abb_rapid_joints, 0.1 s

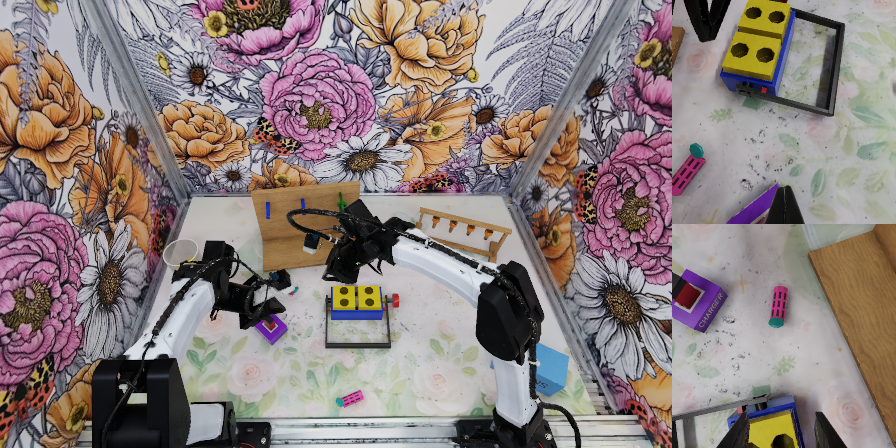R joints 42 117 99 -42 -19 -29, 341 77 146, 15 56 -81, 97 -24 2, 38. L joints 1 77 52 -54 43 74, 242 191 138, 14 -68 -72, -98 -21 1, 0. Camera -134 67 880, 65 -1 -76, -1 -100 0
T_ROB_R: MoveAbsJ [41.5,116.6,99.3,-42.3,-19.1,-29.4], vmax, fine, tool0;
T_ROB_R: g_MoveTo 38.2;
T_ROB_L: MoveAbsJ [0.9,76.8,51.6,-53.9,43.2,73.7], vmax, fine, tool0;
T_ROB_L: g_MoveTo 0.0;

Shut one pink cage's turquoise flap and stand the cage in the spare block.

T_ROB_R: MoveAbsJ [43.8,122.7,101.6,-33.0,-17.5,-22.9], vmax, fine, tool0;
T_ROB_R: g_MoveTo 38.1;
T_ROB_L: MoveAbsJ [0.8,76.8,51.8,-54.0,42.9,73.6], vmax, fine, tool0;
